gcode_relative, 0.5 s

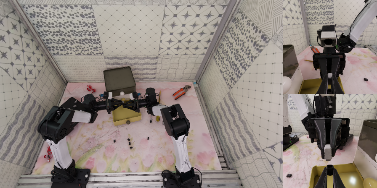R 386 39 151, -19 98 -4, 98 19 -1, 11. L 381 57 192, 20 -98 4, -98 -20 -1, 9. Camera -91 -79 908, 61 2 -79, 4 -100 1

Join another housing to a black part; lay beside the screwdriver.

T1 G91 G1 X-1.3 Y-0.2 Z19.8 A2.2 B-4.7 C0.7 S0.0
T2 G91 G1 X-5.3 Y2.3 Z-28.3 A1.5 B6.1 C0.0 S0.0
